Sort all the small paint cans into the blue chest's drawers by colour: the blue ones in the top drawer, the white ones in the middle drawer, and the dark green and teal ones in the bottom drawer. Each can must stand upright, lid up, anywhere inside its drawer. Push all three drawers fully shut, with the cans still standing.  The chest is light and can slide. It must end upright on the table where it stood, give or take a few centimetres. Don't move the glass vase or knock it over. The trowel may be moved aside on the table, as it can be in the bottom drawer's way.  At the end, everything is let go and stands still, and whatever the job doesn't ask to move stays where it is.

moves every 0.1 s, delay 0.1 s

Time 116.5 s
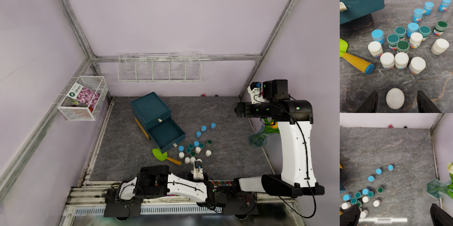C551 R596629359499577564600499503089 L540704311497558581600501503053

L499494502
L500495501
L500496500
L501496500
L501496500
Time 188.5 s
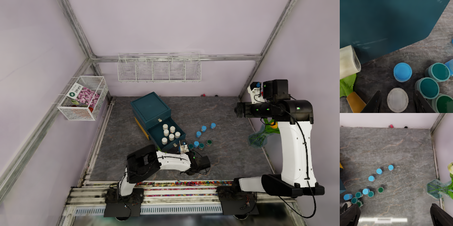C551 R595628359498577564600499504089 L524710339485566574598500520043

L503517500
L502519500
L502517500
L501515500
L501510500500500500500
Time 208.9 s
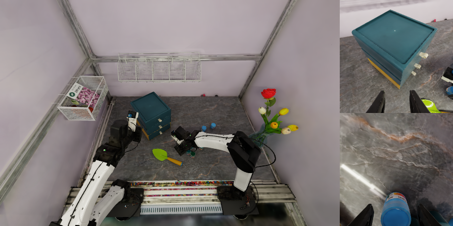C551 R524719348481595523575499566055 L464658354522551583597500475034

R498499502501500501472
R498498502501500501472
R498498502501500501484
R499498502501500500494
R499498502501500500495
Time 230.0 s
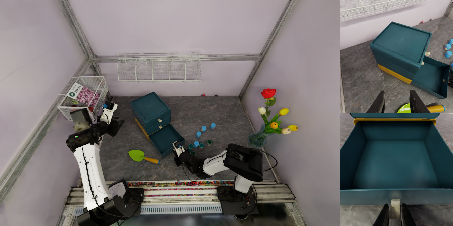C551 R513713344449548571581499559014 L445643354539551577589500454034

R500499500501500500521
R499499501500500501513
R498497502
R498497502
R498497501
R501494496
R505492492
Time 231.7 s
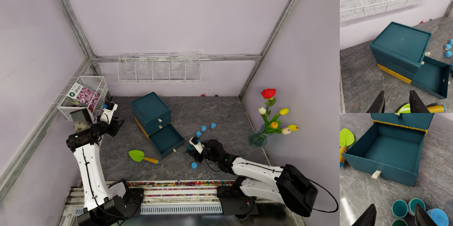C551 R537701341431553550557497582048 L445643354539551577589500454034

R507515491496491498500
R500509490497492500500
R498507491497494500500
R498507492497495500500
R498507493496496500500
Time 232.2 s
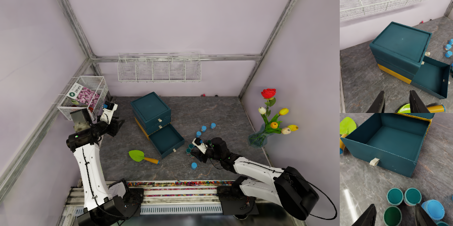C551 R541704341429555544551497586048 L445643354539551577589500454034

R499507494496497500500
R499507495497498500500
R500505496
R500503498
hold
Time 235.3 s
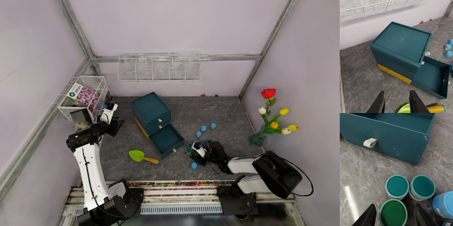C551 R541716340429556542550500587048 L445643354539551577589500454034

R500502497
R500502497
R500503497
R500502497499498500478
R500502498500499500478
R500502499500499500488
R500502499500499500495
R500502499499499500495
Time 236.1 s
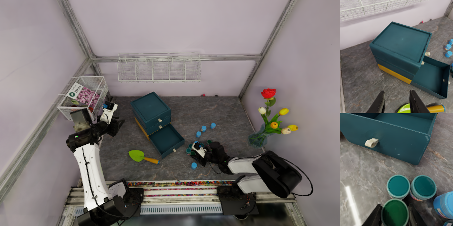C551 R541716339428556541549500587032 L445643354539551577589500454034

R500502499499500499495
R500494500500500500505
R499485502501501500500
R500474503501503501500
R500465507502504501500
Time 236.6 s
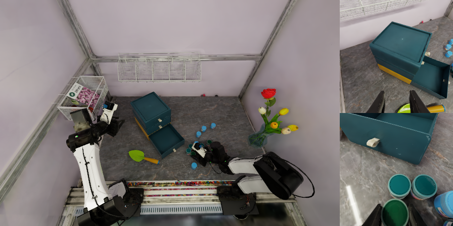C551 R542715339428556540549500587032 L445643354539551577589500454034

R505464500499510499500
R511469490494515496500
R508465487494519497500
R504458492496523499500
R490453514498526501500
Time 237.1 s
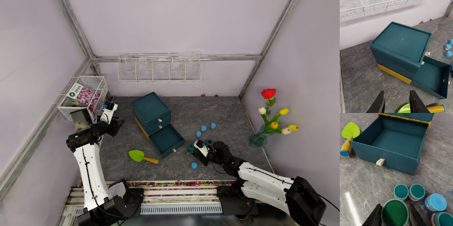C551 R541699336430553548556499583032 L445643354539551577589500454034

R480450532501528502500
R466459551501527502500
R456470558502525502500
R449484559502520503500
R443487558504516505500
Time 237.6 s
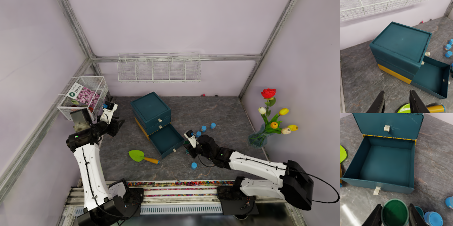C551 R527690347444558559572499569032 L445643354539551577589500454034

R442495556504512506500
R442501553504510506500
R453507544505508506500
R463511536505506506500
R478508524504505505500
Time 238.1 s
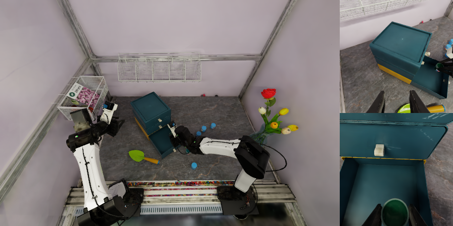C551 R507700365451561563578498562032 L445643354539551577589500454034

R486503518504505504500
R490491513505504505500
R491483512505504505500
R492481511505504505500
R493482510505504505500
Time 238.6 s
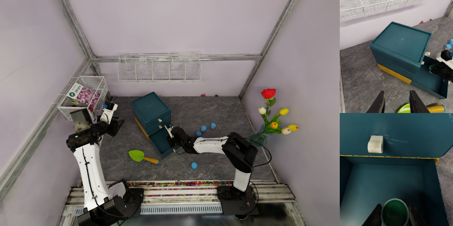C551 R503706367452561563579498562032 L445643354539551577589500454034

R495484509505504504500
R495485509504504504500
R496487508504503504500
R497490506503503503500
R499496503
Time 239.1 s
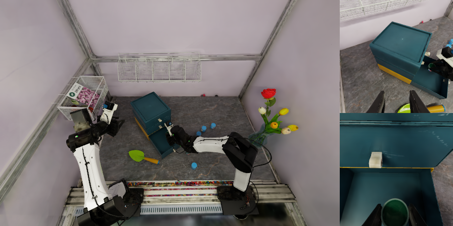C551 R502702369452557566580499560032 L445643354539551577589500454034

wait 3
R499502498
R500501499
R499501499
hold
hold
R496504501
R492507504500498501500
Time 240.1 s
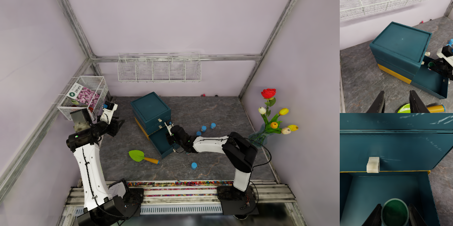C551 R502702370453556568581499558032 L445643354539551577589500454034

R489514508
R488518512
R487521514
R487521515
R491516514
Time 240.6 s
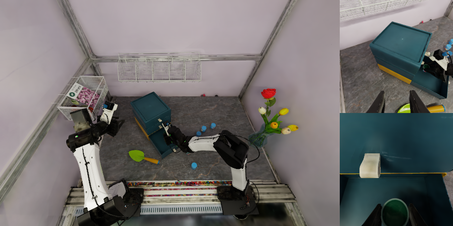C551 R497709373452557567581499559032 L445643354539551577589500454034

R495512512501499501500
R498505509
R499500506
R500498504
R501498504
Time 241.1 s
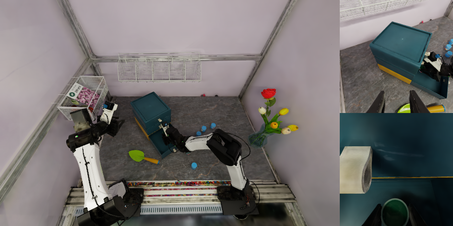C551 R495714376452557567581500558032 L445643354539551577589500454034

R501499503
R501500503
R501500503
R501500502
R500500501499500499517
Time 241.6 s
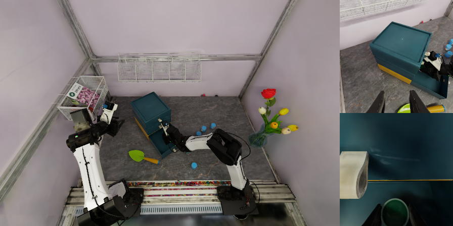C551 R496714377451556567581499559032 L445643354539551577589500454034

R500500499499500499517
R500501499499500499512
R502505497
R503506497
R503506497
R506500493
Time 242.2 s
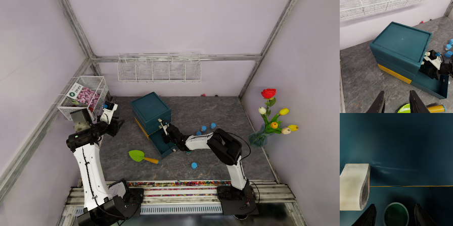C551 R495712377451555567581500559048 L445643354539551577589500454034

R509493490
R515477480
R521458472
R530439465499497500506
R536433460497495498506
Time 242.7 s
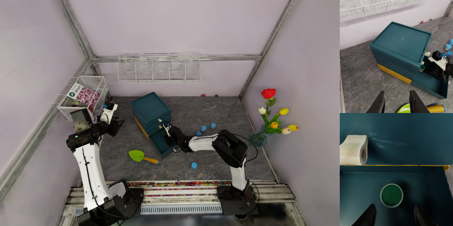C551 R501709372453559565580498560049 L445643354539551577589500454034

R553447466493493495500
R566466472490491492500
R579490480491493491500
R585503484493496493500
R581514482496494496500
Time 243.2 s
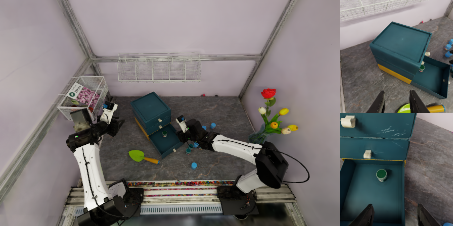C551 R523687365451562561578500563054 L445643354539551577589500454034

R575515483499492499500
R569520485502490500500
R565525487503488501500
R555528489503489500500
R547526492503490501500
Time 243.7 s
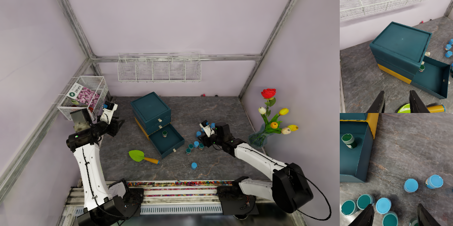C551 R559698362454567559579500562054 L445643354539551577589500454034

R530518494503492501500
R520514496502495502500
R505508497502495502500
R498504497502496502500
R496500497502497502500
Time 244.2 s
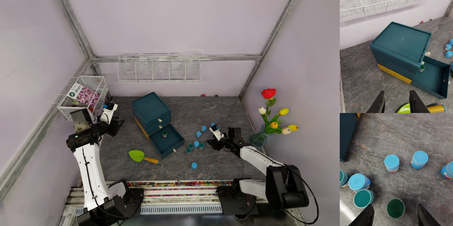C551 R572706361453568557577500563054 L445643354539551577589500454034

R496498498502497502500
R497499497
R497500497
R498500497
R499499498
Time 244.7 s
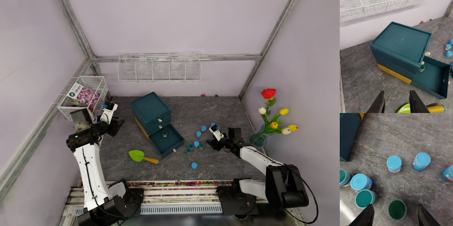C551 R571706360451567556576500565054 L445643354539551577589500454034

hold
R500498501
R500498500
hold
hold
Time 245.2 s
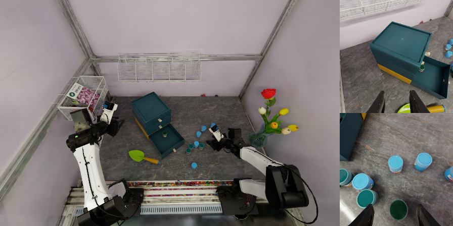C551 R571706360450566556575501566054 L445643354539551577589500454034

hold
hold
hold
R501504506502501500500
R501508511505500500500
R502519511504501500500
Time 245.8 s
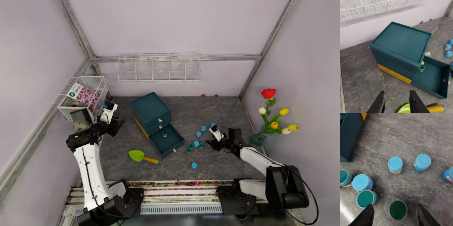C551 R571705361450565557575500566054 L445643354539551577589500454034

R502528509
R501528504501500500500
R501524502500500500500
R500513502
R500507502500500500500
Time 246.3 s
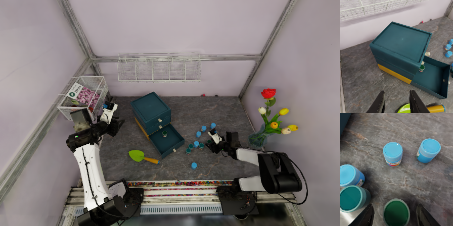C551 R572717360451566557576501565054 L445643354539551577589500454034

R500503502
R500502501
R500503501
R500503501
R500503501
R500503501
R500502501500500500473
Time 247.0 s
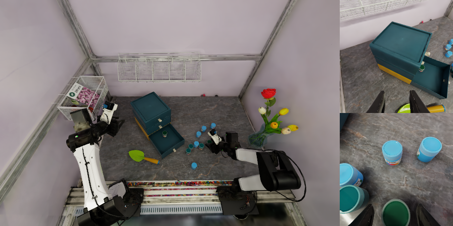C551 R572718361451566557576500565054 L445643354539551577589500454034

R499500502500500500473
R499499502501500500484
R500499501500500500495
R500499501500500500495
R500499501500500500495
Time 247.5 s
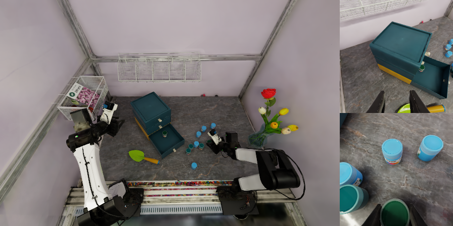C551 R572718361451566556576501565032 L445643354539551577589500454034

R500490503501500500505
R500480505503501500500
R500461506502504500500
R499445507501507499500
R483443504496510498500
R466451497491513498500
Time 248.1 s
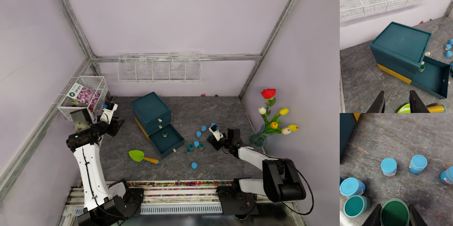C551 R571705365452562562577497563032 L445643354539551577589500454034

R447469491488512498500
R441478493490513497500
R436485497493513497500
R432490501496513497500
R429498502499512499500
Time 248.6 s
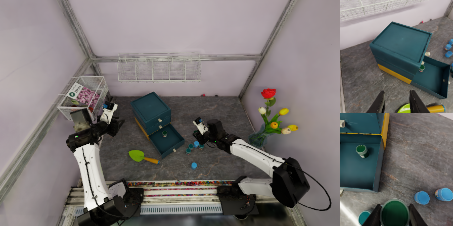C551 R541690362452567557577500564032 L445643354539551577589500454034

R427502503501512501500
R428510502503511502500
R427513503506511504500
R435514502507509505500
R443514502507508505500
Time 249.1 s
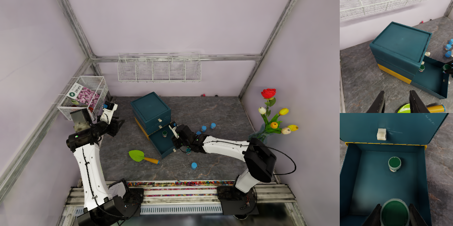C551 R509698357455571555577500563032 L445643354539551577589500454034

R461507505506507504500
R472502506505506503500
R486495508505506503500
R493492507504505503500
R497492506504505502500
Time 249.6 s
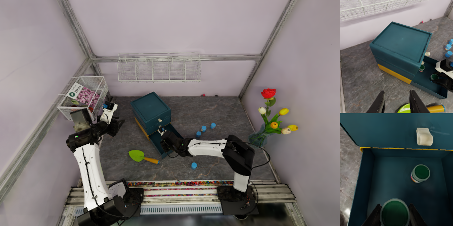C551 R495705356455569557578500562032 L445643354539551577589500454034

R498492505504504502500
R498492505504504502500
R498493505504504501500
R498494504503503501500
R498495503502502501500
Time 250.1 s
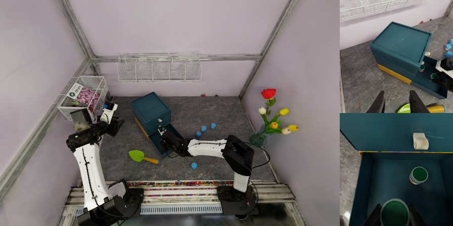C551 R495704357456568559580499560032 L445643354539551577589500454034

R499498502
hold
hold
hold
hold
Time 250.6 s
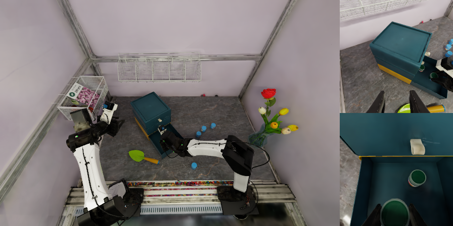C551 R495703358457566561581499559032 L445643354539551577589500454034

hold
R496504502
R493509505501499501500
R490517510
R489522513
R488523516
R488522518
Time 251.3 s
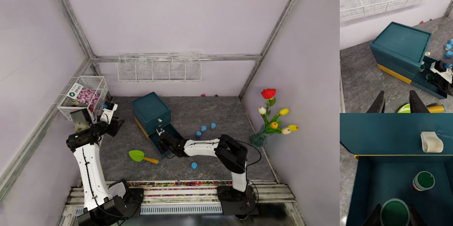C551 R491709360457566561581499559032 L445643354539551577589500454034

R492517517500499501500
R494513514
R497506509
R498502505
R500500503
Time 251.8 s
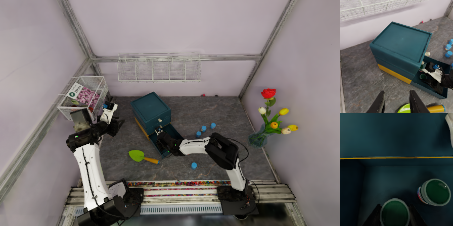C551 R489716364457566562581499558032 L445643354539551577589500454034

R500500502
R501501502
R501501502
R501501502
hold
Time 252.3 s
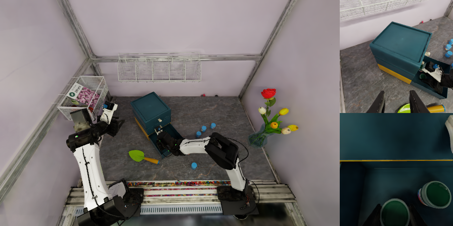C551 R488715365456566561581499559032 L445643354539551577589500455034

R500501500499499499517
R500501499500500499517
R500501499500500499511
R501502499
R502503499
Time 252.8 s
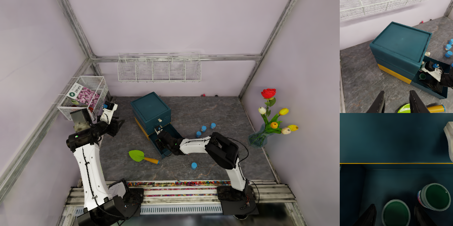C551 R488715365455566561580499560048 L445643354539551577589500455034

R502503499
R504497497
R506490495
R511473490499502499500
R516456485499503499500
R530442479496510498506
R542438473493515497506
R565457463485526490500
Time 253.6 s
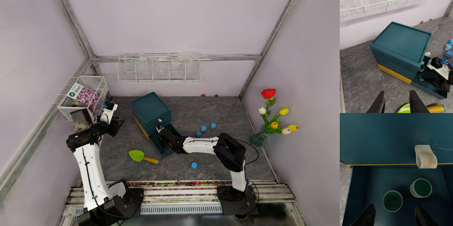C551 R492704362458567561582500557052 L445643354539551577589500455034

R585475458478534485500
R591495459473541485500
R592507460471544487500
R581517468473542492500
R571521475475538496500
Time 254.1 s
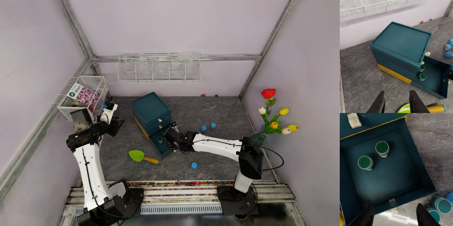C551 R515697350488585551597501522053 L445643354539551577589500455034

R557522483480531499500
R548525485483525500500
R535521486488516499500
R527515487492511498500
R518507489495506499500
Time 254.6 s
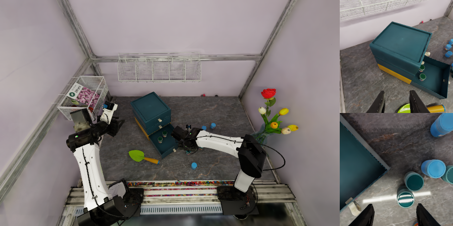C551 R533706347504594534599500489053 L445643354539551577589500455034

R514502491497504499500
R512500492498503499500
R510498494499502499500
R510497494
R510497494
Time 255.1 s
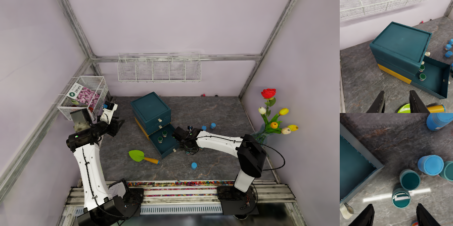C551 R534708346505595532599499487053 L445643354539551577589500455034

R509497495
R506497497
R505499497
R504501497
R502501498
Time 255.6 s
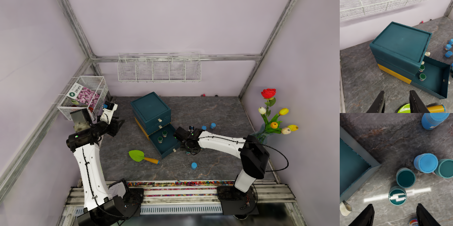C551 R536707345505595531599500485053 L445643354539551577589500455034

hold
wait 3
R496506503501500502500
R493513505502500503500
R494523504502500503500
R494530503
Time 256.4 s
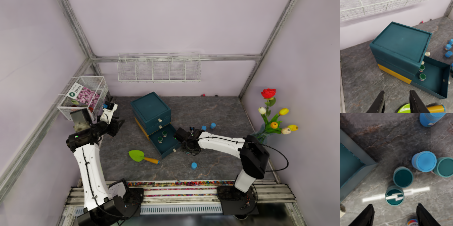C551 R537709345506595531599499485053 L445643354539551577589500455034

R496532502500500501500
R497531501499500500500
R497523501
R498515500499500499500
R497510501
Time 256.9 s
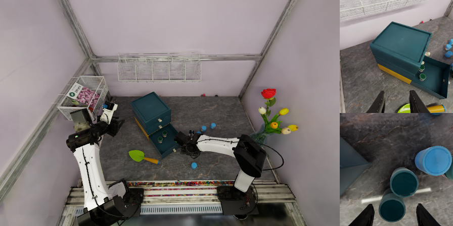C551 R537717344506595531599499485053 L445643354539551577589500455034

R498509501
R498509501
R497508501
R498508501
R498508501
R497507501500500499473
R497503501500500500473
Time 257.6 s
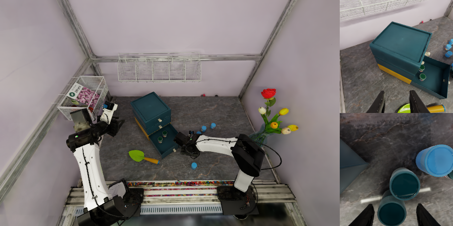C551 R537719344507595530599498485048 L445643354539551577589500455034

R498500501500500501485
R498500501500500501494
R498500501500500500494
R498500501500500500495
R498493501500500500505
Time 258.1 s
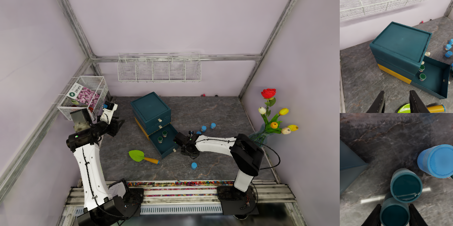C551 R537719344507595530599498485032 L445643354539551577589500455034

R499487501
R499478501501499501500
R500472499
R498468495500494499500
R495463492499490498500
